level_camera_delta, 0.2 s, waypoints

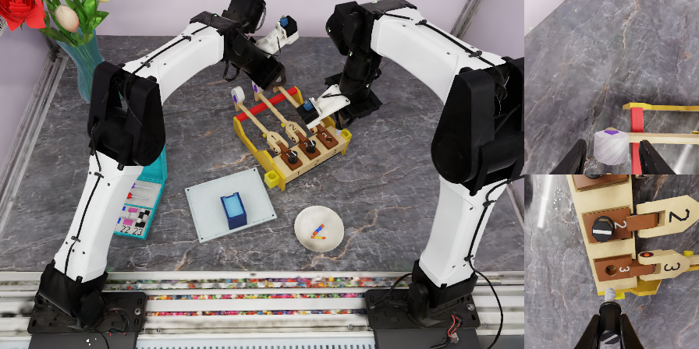R 180 588 484, 0 100 1, -43 -1 90, 16. L 39 609 637, 53 77 35, 56 -2 -83, 47. Camera 709, 1 86 51, 100 -1 0

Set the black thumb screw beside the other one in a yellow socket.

R517502517500550501493 L483458479504507500501
